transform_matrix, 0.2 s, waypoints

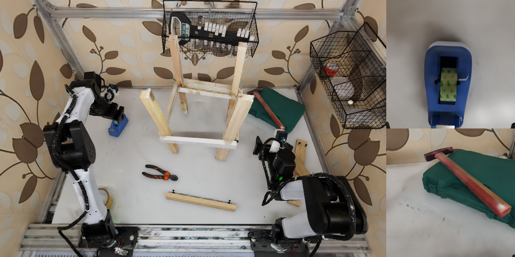R 361 -310 101, 96 -7 -25, -8 -100 -4, 93. L 475 368 103, 25 -7 -97, -25 -97 0, 89. Camera -98 -1 873, 55 1 -83, 2 -100 0
right matrix: 0.249 -0.083 0.965 0.361 -0.062 -0.996 -0.069 -0.310 0.966 -0.043 -0.253 0.101; gripper: 0.093
left matrix: 0.937 -0.245 0.250 0.475 -0.237 -0.969 -0.065 0.368 0.259 0.002 -0.966 0.103; gripper: 0.089

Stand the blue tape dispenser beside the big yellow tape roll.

right matrix: 0.249 -0.083 0.965 0.361 -0.062 -0.996 -0.069 -0.310 0.967 -0.043 -0.253 0.102
left matrix: 0.935 -0.245 0.258 0.478 -0.237 -0.970 -0.060 0.369 0.265 -0.005 -0.964 0.101; gripper: 0.090
